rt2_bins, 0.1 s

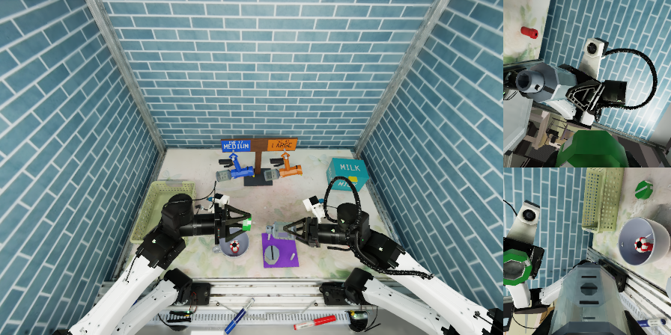R 133 -61 264, 21 92 -33, 10 -36 -93, 50. L 132 73 331, 13 -98 -13, 30 -8 95, 46. Camera -128 61 883, 64 -1 -77, 0 -100 1

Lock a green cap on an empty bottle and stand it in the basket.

0 128 130 133 139 119 134 235 128 128 128 128 128 128 255
